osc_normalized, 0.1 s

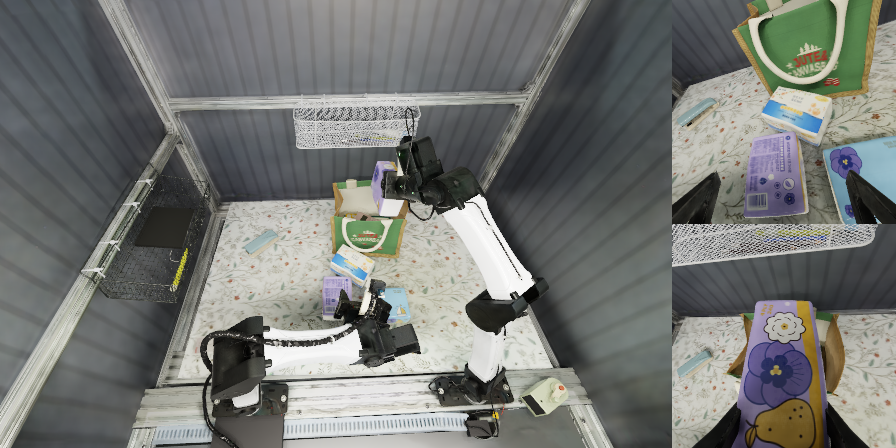R 436 -101 392, 76 15 -64, 5 -98 -16, 47. L 212 0 190, 92 7 -39, -5 -95 -30, 89. Camera -101 66 903, 62 -1 -78, -4 -100 -1

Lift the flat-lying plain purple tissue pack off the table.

[0.079, -0.012, -0.047, -0.035, -0.031, -0.034, 0.25, 0.003, 0.033, -0.062, -0.049, 0.087, 0.018, -0.99]
